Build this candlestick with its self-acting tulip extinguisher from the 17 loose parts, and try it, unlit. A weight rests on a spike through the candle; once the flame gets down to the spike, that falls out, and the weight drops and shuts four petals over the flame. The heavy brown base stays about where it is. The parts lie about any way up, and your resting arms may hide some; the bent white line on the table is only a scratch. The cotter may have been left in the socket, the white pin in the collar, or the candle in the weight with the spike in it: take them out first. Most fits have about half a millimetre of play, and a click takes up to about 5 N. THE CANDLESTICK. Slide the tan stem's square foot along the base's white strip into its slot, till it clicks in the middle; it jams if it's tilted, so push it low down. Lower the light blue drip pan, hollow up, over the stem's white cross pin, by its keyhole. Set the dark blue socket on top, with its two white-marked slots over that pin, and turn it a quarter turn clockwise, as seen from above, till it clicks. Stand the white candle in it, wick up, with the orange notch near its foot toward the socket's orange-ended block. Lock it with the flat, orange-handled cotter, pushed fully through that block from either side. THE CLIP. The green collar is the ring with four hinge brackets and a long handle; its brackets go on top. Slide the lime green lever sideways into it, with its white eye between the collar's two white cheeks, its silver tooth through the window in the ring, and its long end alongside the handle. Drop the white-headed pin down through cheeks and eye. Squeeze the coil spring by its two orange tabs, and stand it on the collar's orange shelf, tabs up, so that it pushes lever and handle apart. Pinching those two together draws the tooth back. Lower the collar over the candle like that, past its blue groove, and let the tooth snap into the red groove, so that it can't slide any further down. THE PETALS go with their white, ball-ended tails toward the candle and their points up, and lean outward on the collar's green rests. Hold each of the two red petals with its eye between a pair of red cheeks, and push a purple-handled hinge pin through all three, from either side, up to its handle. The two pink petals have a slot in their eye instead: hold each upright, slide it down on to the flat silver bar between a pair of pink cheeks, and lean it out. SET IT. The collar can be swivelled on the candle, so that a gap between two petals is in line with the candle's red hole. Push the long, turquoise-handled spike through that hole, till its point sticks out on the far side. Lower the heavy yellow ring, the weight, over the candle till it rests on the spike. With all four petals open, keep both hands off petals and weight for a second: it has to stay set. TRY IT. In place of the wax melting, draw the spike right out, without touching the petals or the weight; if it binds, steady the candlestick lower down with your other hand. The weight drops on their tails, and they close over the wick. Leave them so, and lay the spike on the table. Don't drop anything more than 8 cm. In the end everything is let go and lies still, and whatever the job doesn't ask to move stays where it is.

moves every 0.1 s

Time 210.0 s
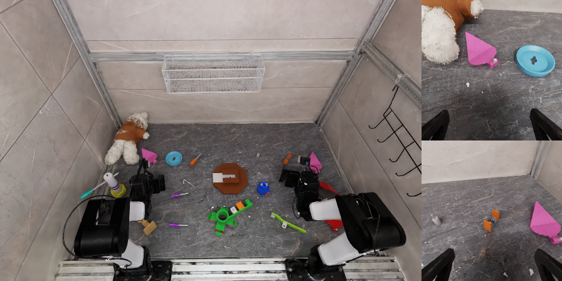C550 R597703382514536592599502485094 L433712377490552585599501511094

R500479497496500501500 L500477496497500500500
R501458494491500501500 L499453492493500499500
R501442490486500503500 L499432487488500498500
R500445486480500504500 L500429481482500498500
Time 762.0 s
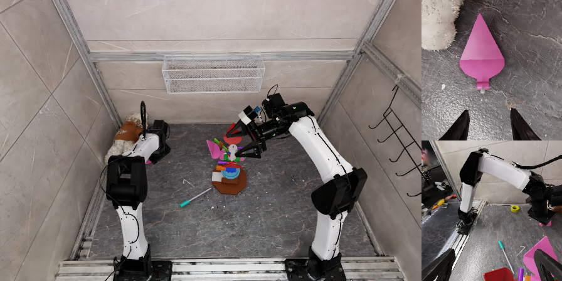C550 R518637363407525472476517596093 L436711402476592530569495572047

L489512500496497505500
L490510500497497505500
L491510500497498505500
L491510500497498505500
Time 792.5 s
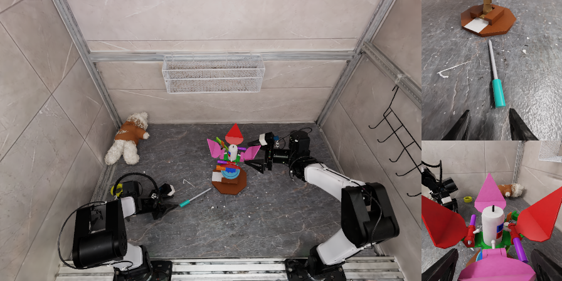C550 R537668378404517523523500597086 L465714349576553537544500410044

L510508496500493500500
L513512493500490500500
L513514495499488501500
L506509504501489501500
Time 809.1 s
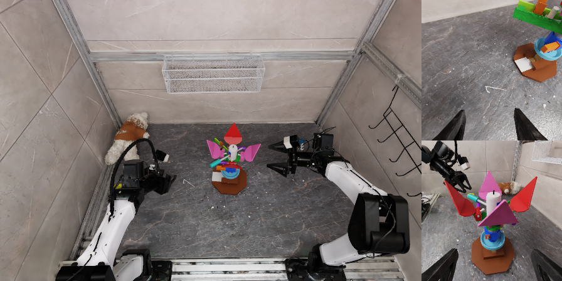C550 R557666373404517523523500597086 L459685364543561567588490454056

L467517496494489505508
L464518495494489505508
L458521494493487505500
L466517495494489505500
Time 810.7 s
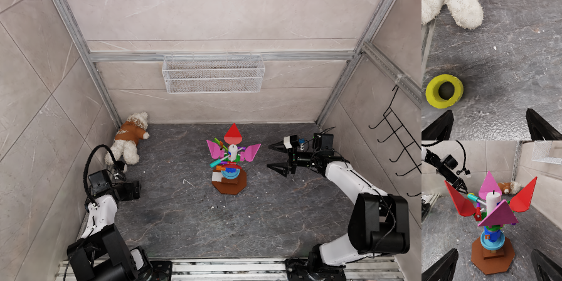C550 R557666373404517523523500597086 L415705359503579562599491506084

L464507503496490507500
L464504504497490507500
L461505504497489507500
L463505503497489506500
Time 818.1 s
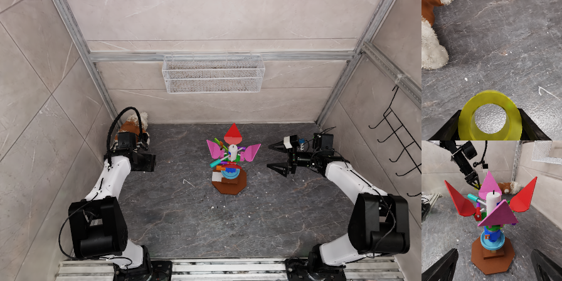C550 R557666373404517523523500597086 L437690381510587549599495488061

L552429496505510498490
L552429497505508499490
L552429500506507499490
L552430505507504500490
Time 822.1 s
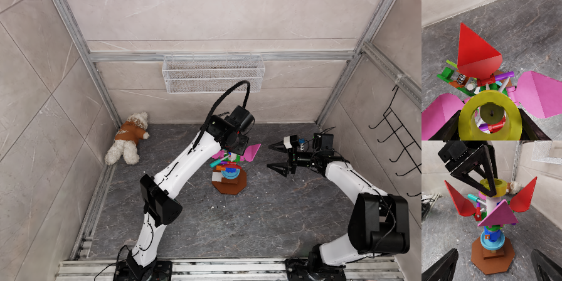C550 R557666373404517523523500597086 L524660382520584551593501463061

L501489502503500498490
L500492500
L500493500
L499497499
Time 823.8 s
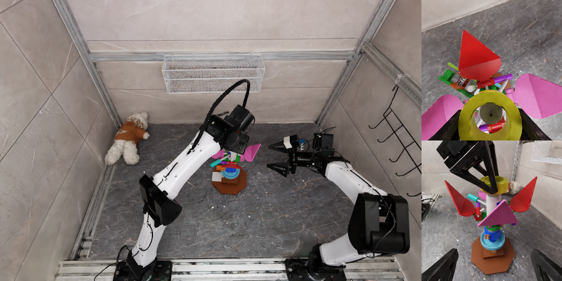C550 R557666373404517523523500597086 L524659382520583552593500463061

L500507499
L504501502502499496490
L504499503503499496490
L504502503502499497490
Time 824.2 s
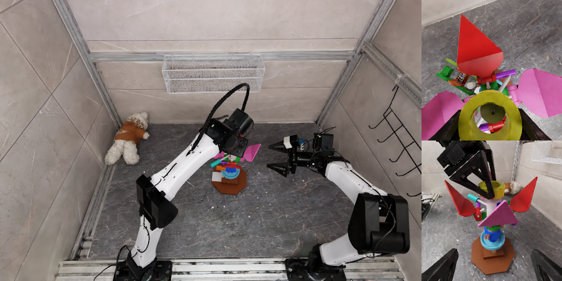C550 R557666373404517523523500597086 L523662381520583551593501463061

L504504503502499497490
L504506503
L503505503
L502505503
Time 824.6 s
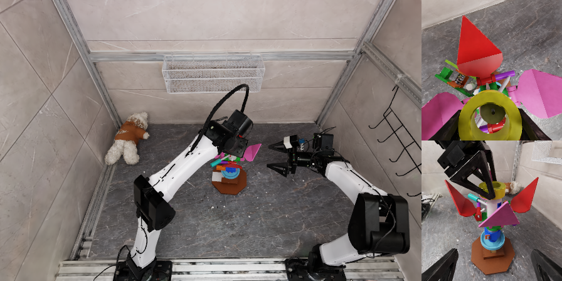C550 R557666373404517523523500597086 L524662381521582553593500463061

L502505502
L502505502
L502505502
L501505502
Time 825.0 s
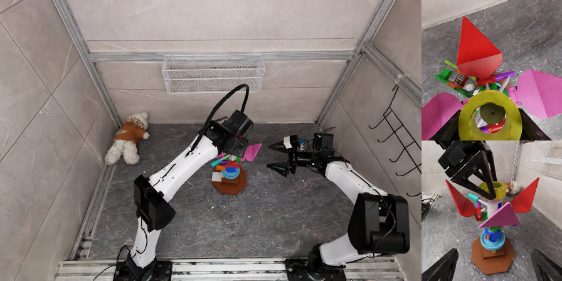C550 R557666373404517523523500597086 L524662382522582553593499463061

L501505501
L501505501
L500505500
L500505500
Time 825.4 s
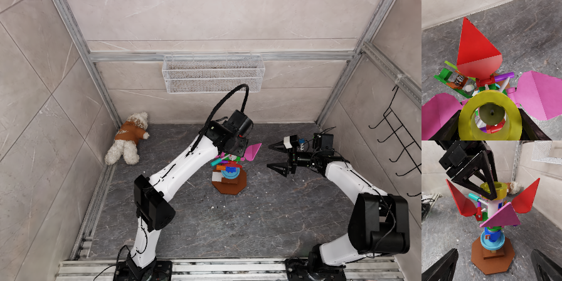C550 R557666373404517523523500597086 L524662382522581554593499464061

L500505499
L500504499
L499504499
L499504499
L499504499
L499504499
L499504499
L499504499
L499504499
L499504499
L499504499
L500504499
L499503499
L499503499
L499503499
L500509499
L500514499
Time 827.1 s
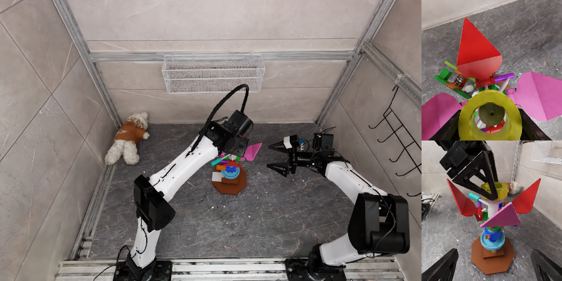C550 R557666373404517523523500597086 L525662382523580555593498464061

L499514498
L498518497497500502490
L498521497496501503490
L498524496495501504490
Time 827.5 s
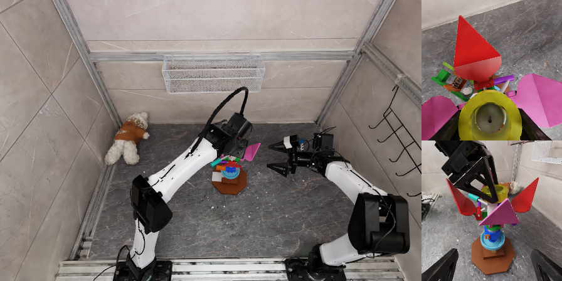C550 R557666373404517523523500597086 L524667382522582554593499464061

L499521497496501503490
L504503504
L504502504
L503501503
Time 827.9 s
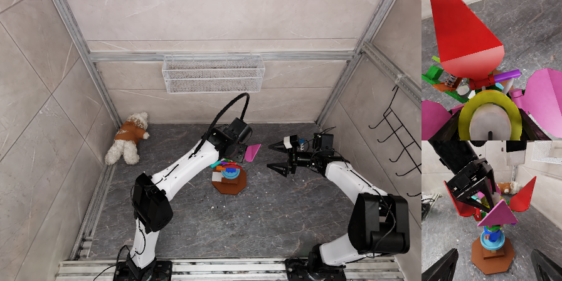C550 R557666373404517523523500597086 L524671382521583552593499464061

hold
hold
hold
hold
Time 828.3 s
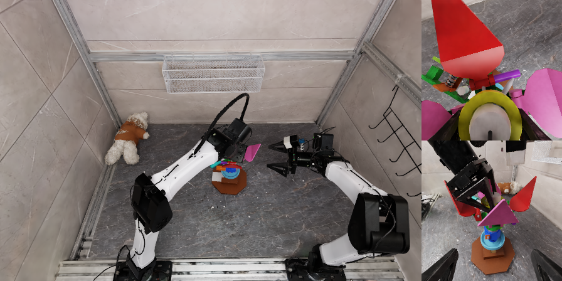C550 R557666373404517523523500597086 L524671382521582553593499464061

L500500500500500500514
L500500500500500500511
L500500500500500500508
L501496501
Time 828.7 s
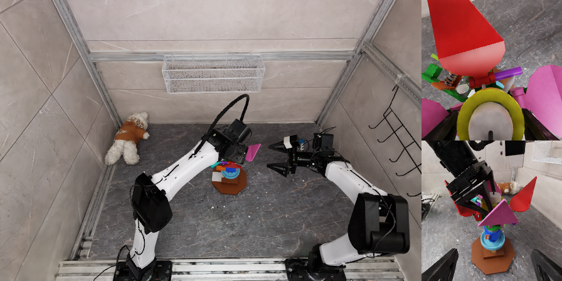C550 R557666373404517523523500597086 L524672381521583552593499464071

L501495502
L501495502
L501495502
L501495501
L501495501
L501495502
L501496502
L501497501
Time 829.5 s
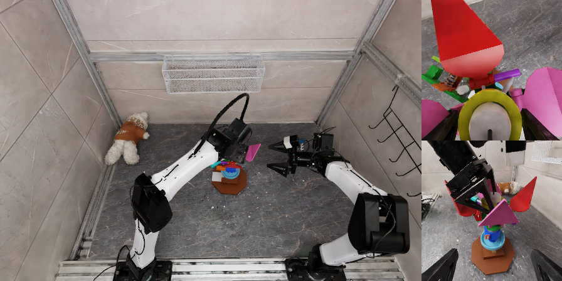C550 R557666373404517523523500597086 L524671382521582553593499464071

hold
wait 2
L498492496
L496484492
L490469485502502499500
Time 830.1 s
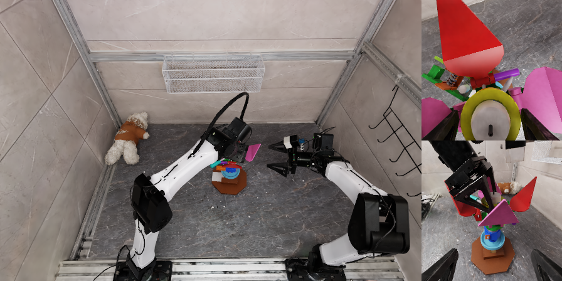C550 R557666373404517523523500597086 L524669381521582553593499464071

L484458479503504498500
L475456475506510495491
L471457474510516492491
L470472476511520491489
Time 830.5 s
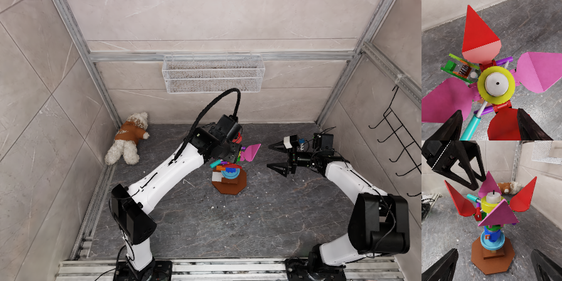C550 R557666373404517523523500597086 L516657373530578555590497456061

L474483484512522490493
L482493489513523490490
L486497488514525489493
L488499487515526488489
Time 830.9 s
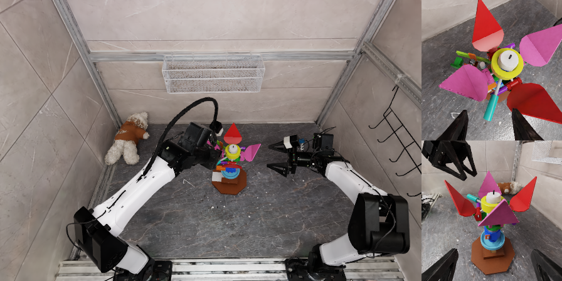C550 R557666373404517523523500597086 L505658369545571554580495441049

L487498486517527487493
L491500487517525488494
L496503488515523489500
L501503490513520491500
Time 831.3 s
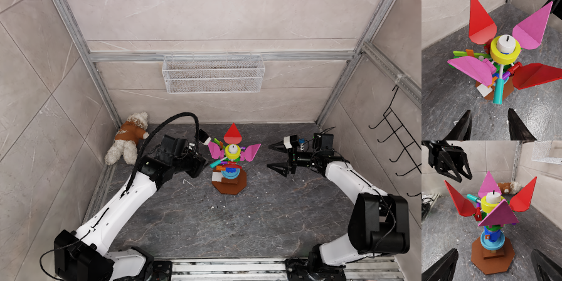C550 R557666373404517523523500597086 L497661365558562552570495429041

L502503492511517492500
L504498494509513493500
L507498496508510494500
L510499497507508495500
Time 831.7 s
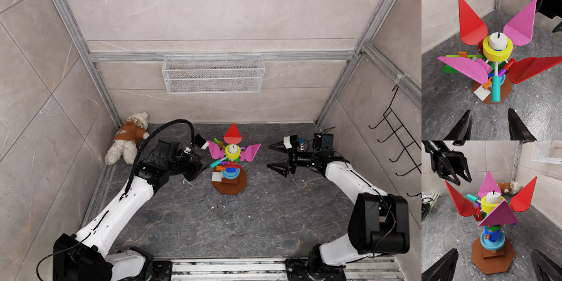C550 R557666373404517523523500597086 L497664364567556549561496421041

L509503498505507496500
L508504498504506497500
L507505499504505497500
L507508499503505497500
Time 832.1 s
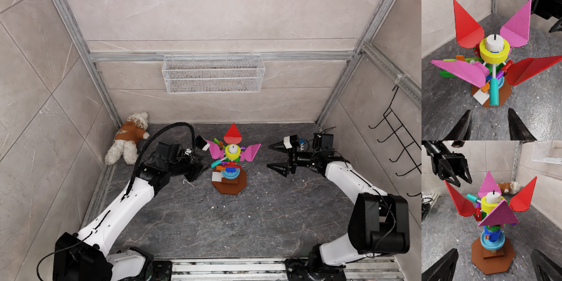C550 R557666373404517523523500597086 L498665364569553549559498419041

L506508499502504497500
L506505499502504498500
L505504499502503498500
L505504499501503498500
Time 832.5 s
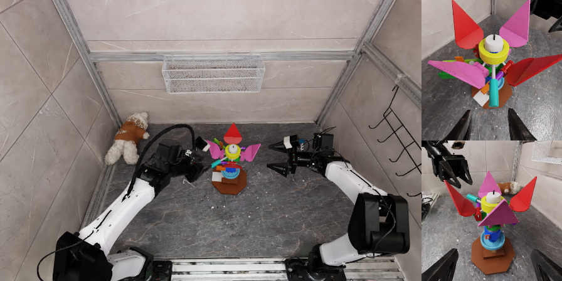C550 R557666373404517523523500597086 L499665365570552549558498418041

L504505499500503499500
L503505498500503499500
L503505498
L502504498
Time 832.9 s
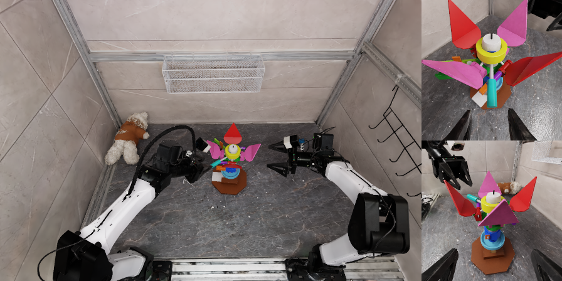C550 R557666373404517523523500597086 L500666364572551547556498417041

L502501499
hold
hold
hold
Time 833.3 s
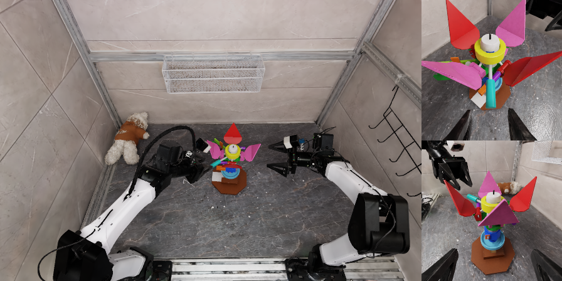C550 R557666373404517523523500597086 L500666364572551547556498417041

hold
L494500503493500496494
L489500505487500492494
L485499506481500489490
L486494503479501487493
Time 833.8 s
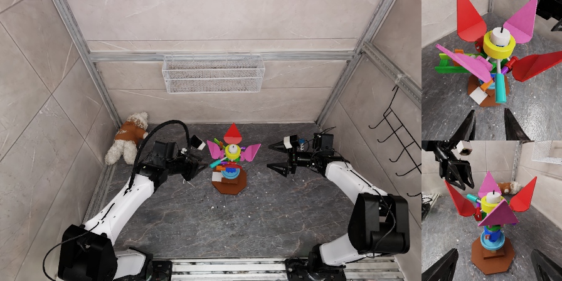C550 R557666373404517523523500597086 L496668367575551542556486419031

L489490499478503485490
L490491497476504484493
L490493496475504484490
L490493495474504484494
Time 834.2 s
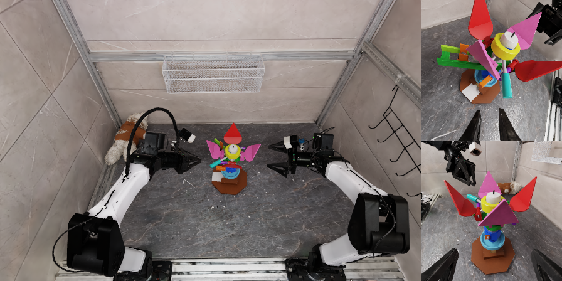C550 R557666373404517523523500597086 L491668370582548532552462423019

L492493495474504484491
L493493495474504483494
L500499496475505482493
L506504497475507481500
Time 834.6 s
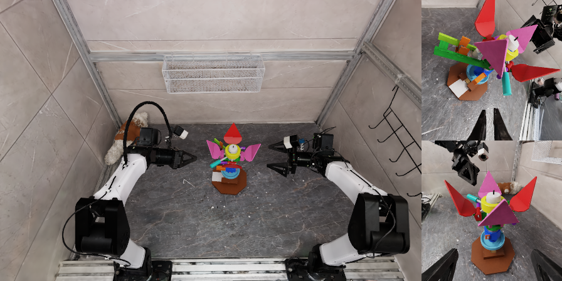C550 R557666373404517523523500597086 L488669371589541520543439433007

L518511499477509480492
L524514503479510480495
L528512504483509481500
L528510502486508483500
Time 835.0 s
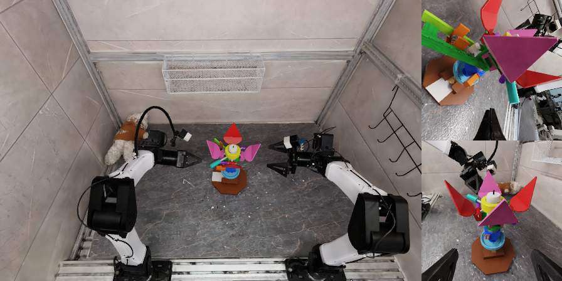C550 R557666373404517523523500597086 L494677374596527507527421445000

L524506501489507486500
L521500501493504490500
L519497500496503493500
L517496498497502496500
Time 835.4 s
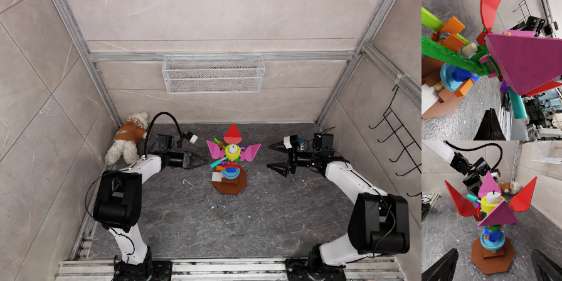C550 R557666373404517523523500597086 L500679374598519502518416448000

L513496499497501497500
L510497499497501498500
L509500499497500499500
L511501498497500500500
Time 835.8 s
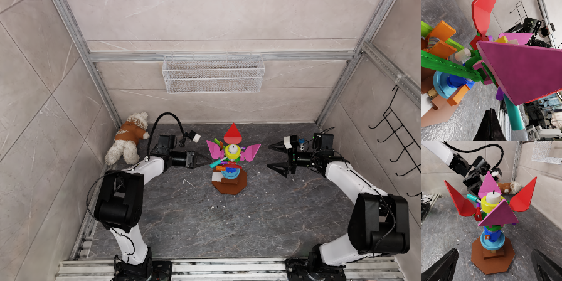C550 R557666373404517523523500597086 L503678374598517502516416448000

L512502498496500500500
L511503499496500500500
L508503501497499501500
L504505502497499501500
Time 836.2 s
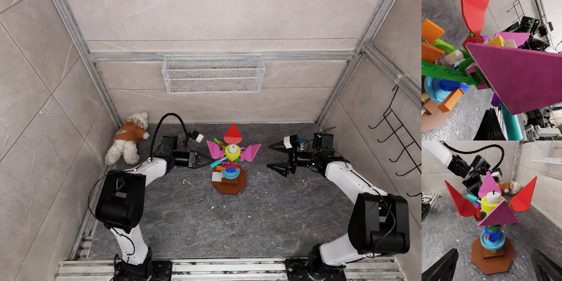C550 R557666373404517523523500597086 L506677374599516500513416447000

L503506501496498502500
L502506501496498502500
L502506501496499502500
L502506500496499502500
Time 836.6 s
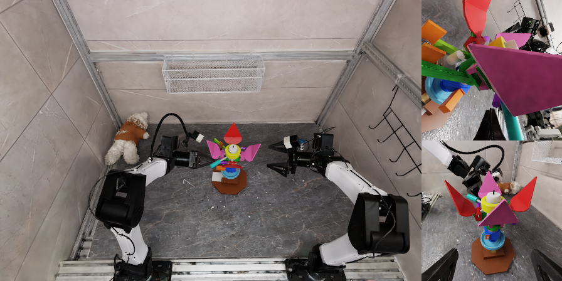C550 R557666373404517523523500597086 L506678374599516501514416448000

L502505500497499501500
L501504500497499501500
L500502500
hold
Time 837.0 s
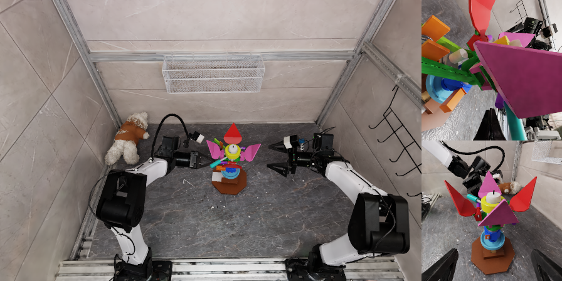C550 R557666373404517523523500597086 L506679374599517501515415450000

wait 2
L503501499502500500500
L506501499504501499500
L508500498506501499500
L509498500509501498500
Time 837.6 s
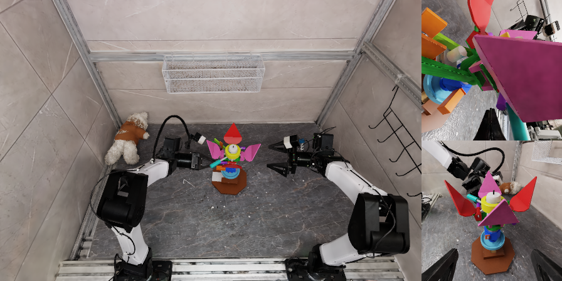C550 R557666373404517523523500597086 L508680373599517500515415449000

L509496501510500498500
L509496501511500497500
L507495502509500498500
L504495503507500498500
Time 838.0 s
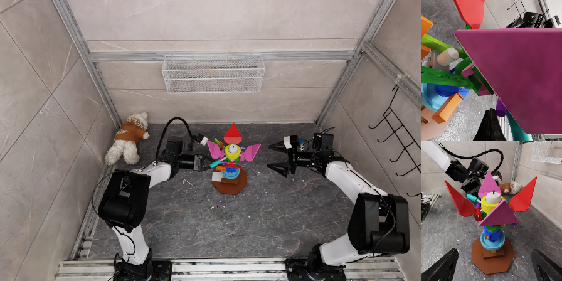C550 R557666373404517523523500597086 L511680373599516501513418444000

L501495504505500499500
L501495503504500499500
L500495502504500499500
L500495502504500499500
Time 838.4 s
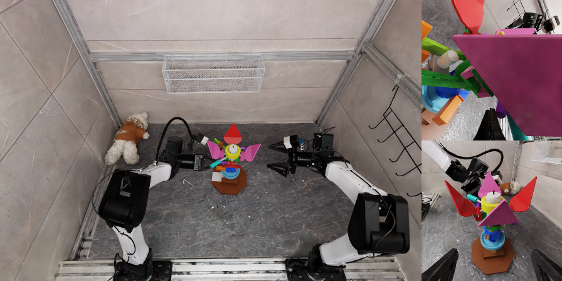C550 R557666373404517523523500597086 L511680373599515501513419443000

L501495502503500499500
L500496501
L500497501
L500497500
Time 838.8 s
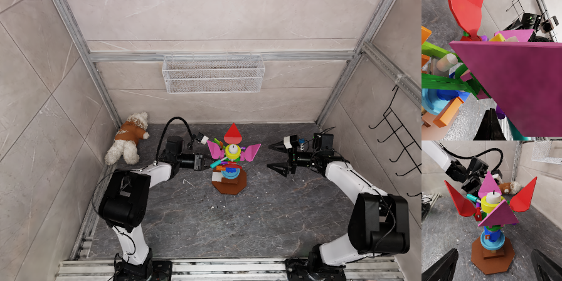C550 R557666373404517523523500597086 L511679373599515502513420441000

L500498500
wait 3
L497498500
L494498500
L492497500
L495496498
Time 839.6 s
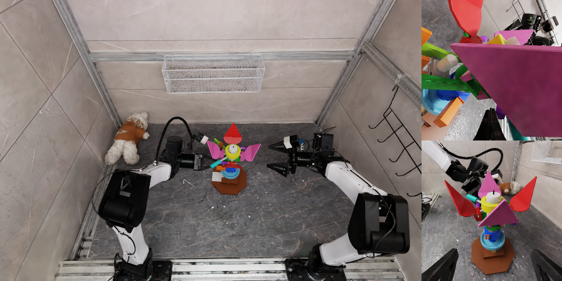C550 R557666373404517523523500597086 L510679373599515502513420441000

L497495496
L498495496
L498495496
L498495496
L498495496
L498495496
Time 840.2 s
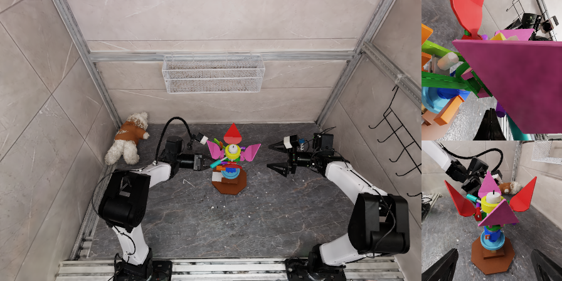C550 R557666373404517523523500597086 L510680373599515501513420442000

L498495497
L498496498
L499497499
hold
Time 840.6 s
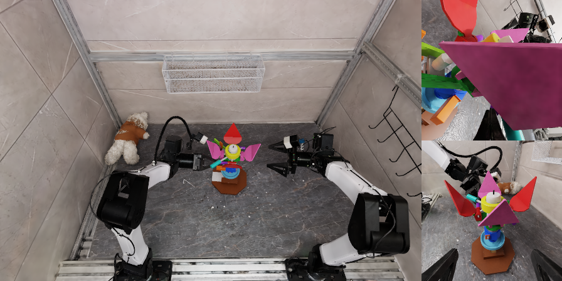C550 R557666373404517523523500597086 L510678372599515501512420441000

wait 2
L502501500
L504501500
L504501500
L503501501
L502501502
L502501502
L502501502
L502502502
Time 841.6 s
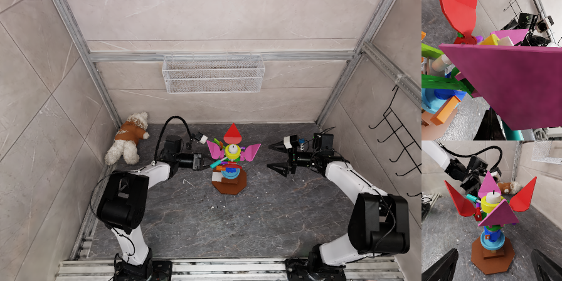C550 R557666373404517523523500597086 L510678373599514501512421440000

L502502501
L502503501
L501504500
L501504500
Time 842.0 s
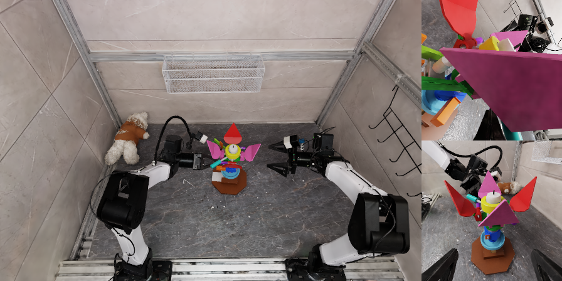C550 R557666373404517523523500597086 L510677373599514502512421440000

L501504500
L501503499
L501503499
L500503499
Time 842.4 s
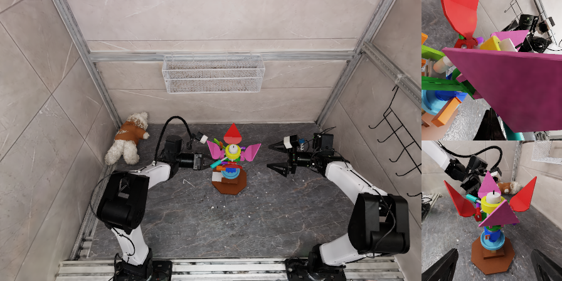C550 R557666373404517523523500597086 L510678373599515502513421440000

L500502500
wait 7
L491502501
L482503502
L469497503501499501514
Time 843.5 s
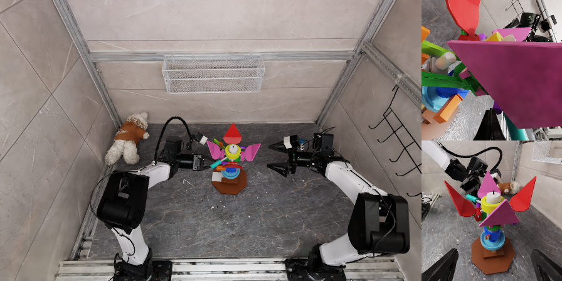C550 R557666373404517523523500597086 L508679373599516502514420442001

L459490504503498503506
L466485502504499502500
L475470498506497506512
L481460493507494510518
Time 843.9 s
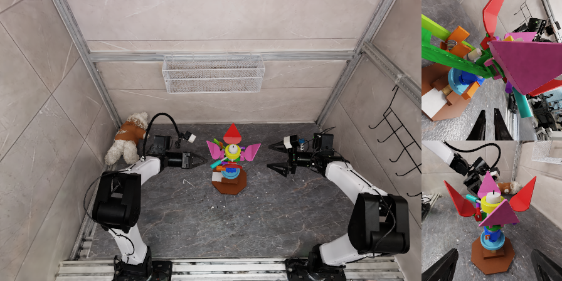C550 R557666373404517523523500597086 L498680376598520507520420443010

L490458486506491512524
L494465484505489511514
L497478483502488510507
L499492486498490507500
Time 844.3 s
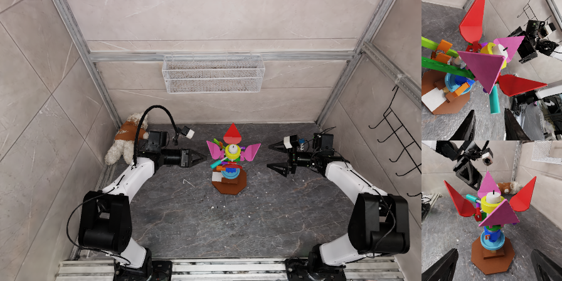C550 R557666373404517523523500597086 L497668371594530517533428440033

L501500492496492505500
L502501497497493503500
L504499498499495502500
L505495497501495501500
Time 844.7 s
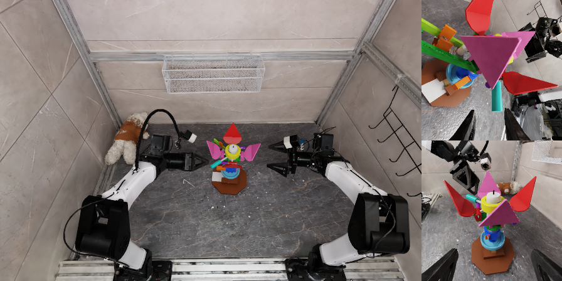C550 R557666373404517523523500597086 L499672369592535519539426446033

L505491498503496500500
L505490499504496500500
L503489500504497500500
L501489501504497499500
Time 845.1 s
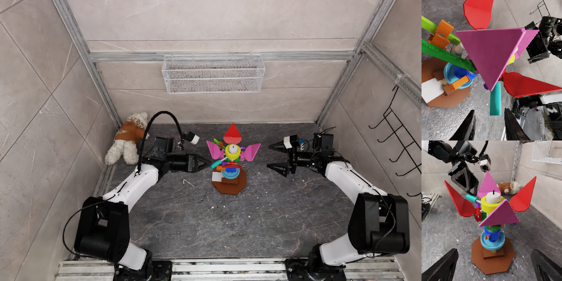C550 R557666373404517523523500597086 L501673368591536520541426447033

L498488501504497499500
L498488501504498499500
L498487500504498499500
L498487500505499499500
